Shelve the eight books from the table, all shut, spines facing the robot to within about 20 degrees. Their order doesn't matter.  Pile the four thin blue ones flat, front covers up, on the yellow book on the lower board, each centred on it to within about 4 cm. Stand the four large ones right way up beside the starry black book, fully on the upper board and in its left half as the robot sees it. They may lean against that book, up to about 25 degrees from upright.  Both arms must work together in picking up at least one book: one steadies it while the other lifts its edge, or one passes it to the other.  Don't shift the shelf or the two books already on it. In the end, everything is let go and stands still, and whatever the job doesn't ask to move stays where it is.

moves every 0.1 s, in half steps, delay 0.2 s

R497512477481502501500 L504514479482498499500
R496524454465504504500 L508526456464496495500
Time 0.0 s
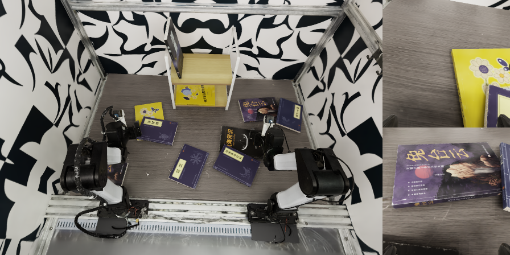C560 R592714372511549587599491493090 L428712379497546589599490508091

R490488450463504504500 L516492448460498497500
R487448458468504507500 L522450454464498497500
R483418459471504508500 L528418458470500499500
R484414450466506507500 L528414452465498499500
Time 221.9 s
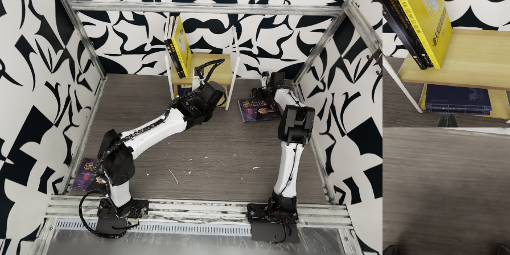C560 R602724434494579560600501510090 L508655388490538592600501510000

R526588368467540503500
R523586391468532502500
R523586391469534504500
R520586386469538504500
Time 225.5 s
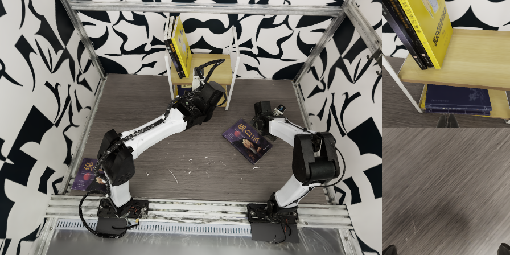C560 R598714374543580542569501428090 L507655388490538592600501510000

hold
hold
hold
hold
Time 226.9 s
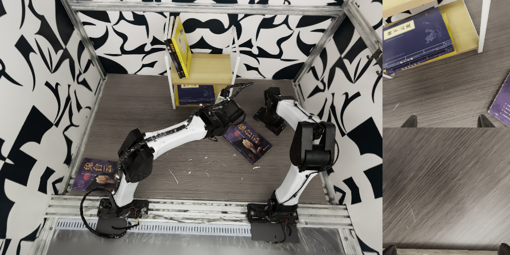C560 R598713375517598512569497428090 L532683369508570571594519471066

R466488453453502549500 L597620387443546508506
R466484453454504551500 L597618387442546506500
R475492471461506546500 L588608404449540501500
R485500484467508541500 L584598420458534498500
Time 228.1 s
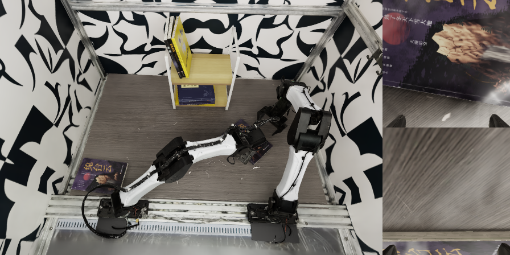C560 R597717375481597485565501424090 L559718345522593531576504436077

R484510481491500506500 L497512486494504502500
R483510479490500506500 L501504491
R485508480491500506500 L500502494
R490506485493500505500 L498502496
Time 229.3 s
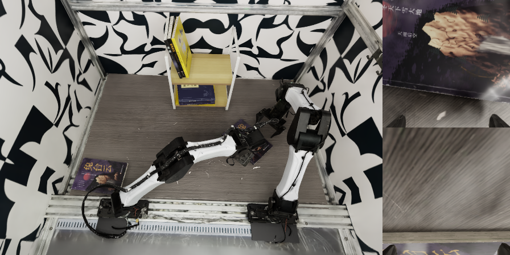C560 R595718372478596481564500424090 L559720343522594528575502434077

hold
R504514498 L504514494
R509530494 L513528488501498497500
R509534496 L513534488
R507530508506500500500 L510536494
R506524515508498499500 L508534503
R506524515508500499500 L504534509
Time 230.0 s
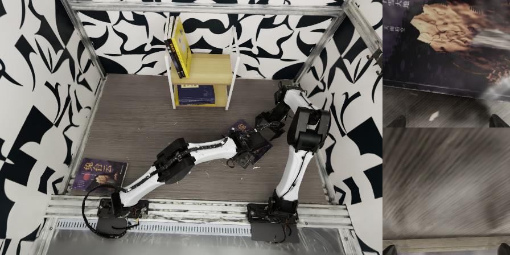C560 R595722369477595478565498424090 L560723340523593527574502433077

R498518505 L501536508
R488512498503500501500 L496542506
R482504492 L494540507499494503500
R481504486502500499500 L492538507500494504500
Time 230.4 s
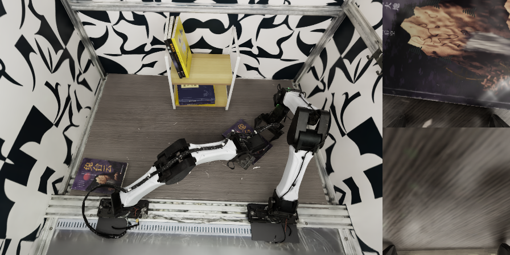C560 R595724369477595479564499424090 L562724341525592529574500433077

R478502479500500500500 L491536510500494506500
R474500474496498500500 L495532513502494504500
R473500470491498504500 L500528522504492500500
R471500466487498505500 L505526528506490498500
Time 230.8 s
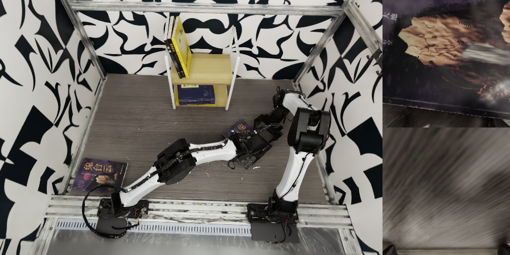C560 R593725368477595481564500423090 L562724341527592529574500433077

R470500465485498506500 L510522530507490497500
R470500463486498508500 L513522531507490495500
R471504460483498507500 L516520534509490494500
R470508458480498508500 L520518539510488492500
R469510456478498509500 L523516545511488491500
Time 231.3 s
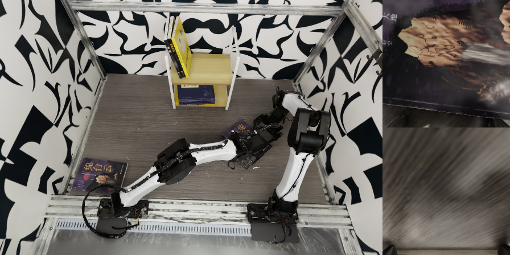C560 R593725368478596482564500424090 L562724341527592529574500433077

R468514453476498510500 L526514548513488488500
R469514455476498510500 L526514548513488488500
R469514455476498510500 L526514548513488488500
R469514455476498510500 L526514548513488488500
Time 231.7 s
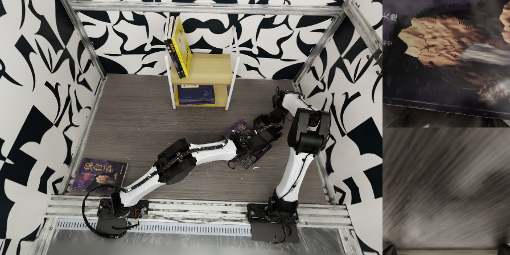C560 R593725368478596482564500424090 L562724341526592529574500433077

R469514455476498510500 L526514548513488488500
R469514455476498510500 L526514548513488488500
R469514455476498510500 L526514548513488488500
R469512455476498510500 L526514548513488488500
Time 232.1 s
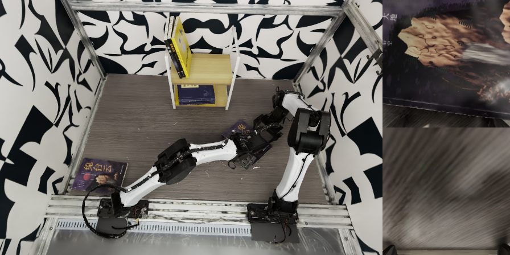C560 R593725368478596482564500424090 L562724341526592529574500433077

R469514455476498510500 L526514548512488487500
R469514455476498510500 L533480549513486484500
R469514455476498510500 L540446551511486480500
R469514455476498510500 L562412552507488465500
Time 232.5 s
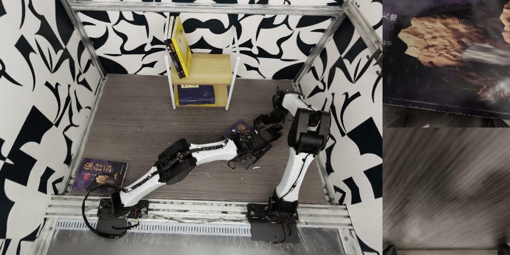C560 R593725368478596482565500424090 L562724341526592529574500433077

R470514454476498510500 L585380554506488446500
R470514454476498510500 L584380557498492432500
R469514455476500510500 L579384561491494419500
R469512455476500510500 L567388559489510414500
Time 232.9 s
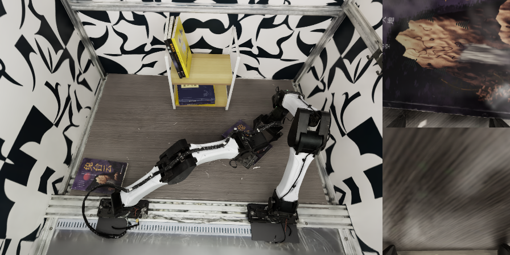C560 R593725368479596482565500424090 L563722340526593525574498432077

R469514455476502510500 L561380553490526411500
R469514455476502510500 L559378565493532410511
R470514454476502510500 L557378572498534410511
R471514456478502509500 L553386571497510419507
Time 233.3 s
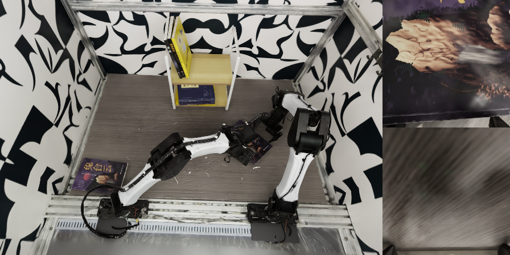C560 R593725368478596482566500425090 L564721341549587506565468431081

R473514455478498509500 L550394575500486425500
R473514455478498509500 L553400587499452434500
R474514457478496509500 L550404596495428439500
R474514459480496508500 L546410602491406445496
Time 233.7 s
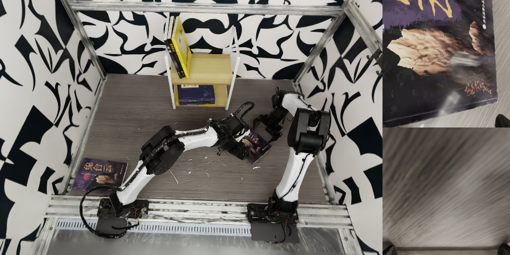C560 R593725368478596482564500423090 L563718343563577494558448438088

R478512462481496508500 L540414604491390452500
R479512463483496507500 L541416589491386452493
R480512467483496505500 L542418571489386451495
R481510469484496504500 L524418574483390442489
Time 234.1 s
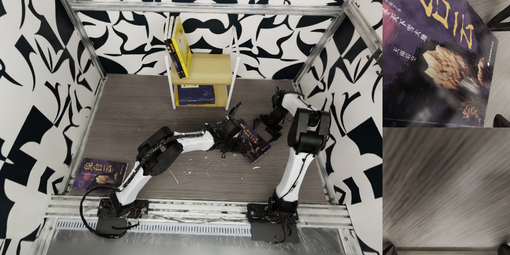C560 R593725368478596482564500423090 L564717348568572512572436472083

R484510472486496503500 L505418582476392436491
R485510474488496503500 L506410567481406432478
R486508477488496503500 L510400550485416432482
R487508479490496502500 L516400539499442440472
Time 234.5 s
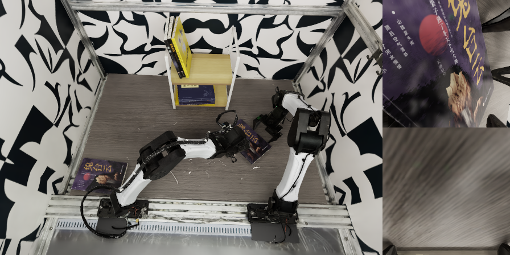C560 R593725368478596482564500423090 L564718352563568538568428516068

R491508482492496501500 L522398538512462445481
R491506482492496501500 L524410533518478454472
R492504481492496501500 L526414533519486458482
R497496486492496501500 L528412532518490460472
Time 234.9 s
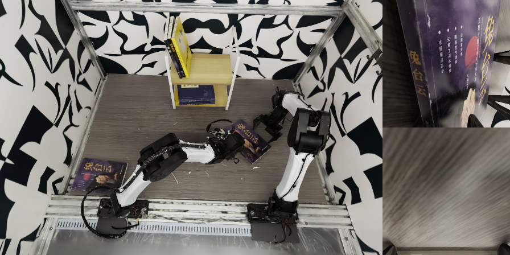C560 R593725368478596482564500423090 L561720353557565550554424537033

R500488494494496502500 L530414531518492465476
R501478493493496503500 L530414527518496469478
R498470490491496506500 L525422524518496475480
R501460491490496506500 L519410520518498475481
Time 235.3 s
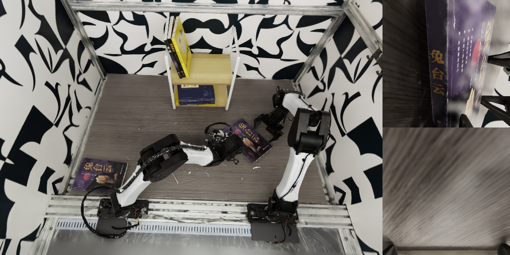C560 R594724369480596483564499423090 L562719354560559554546419537021

R506454493490496508500 L516394519521498472482
R514454507494496507500 L505390511521498472483
R521458526502498504500 L493398503518498475485
R520472522 L490426502515498483488
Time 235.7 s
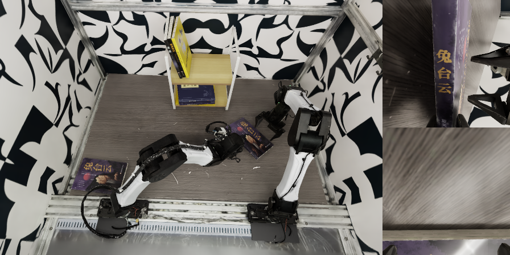C560 R595719369479596480565499424090 L564712356565550557538414533015

R515484511 L498440505512498487489
R509494501 L506442509512498487489
R505496502 L507442508510498487489
R507496506 L507442508509498485490
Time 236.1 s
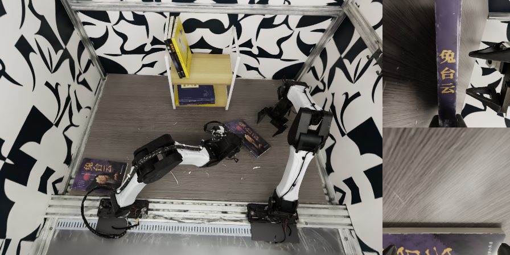C560 R596715371478595480565499424090 L562708355566547559536412530012

R507496508 L507442508509498485490
R507496508 L507444508510498487490
R505498507 L508448510510498487490
R502498504 L510450509507500486490
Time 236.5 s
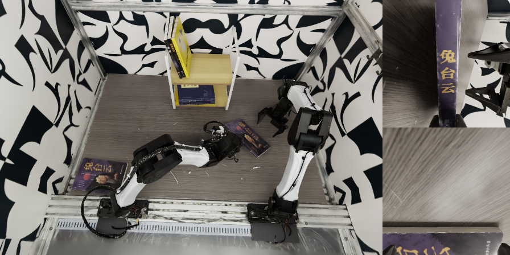C560 R597715372478595480565499424090 L562708355566547559536412530012

L511458506505500487490
L510468504504500490490
L508482503503500492490
L506490504
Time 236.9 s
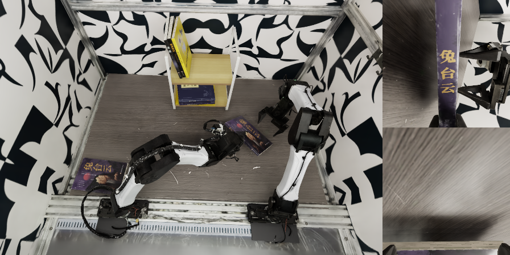C560 R597715372478596481565500424090 L562703356567543561533410527012

L505494502
hold
hold
hold
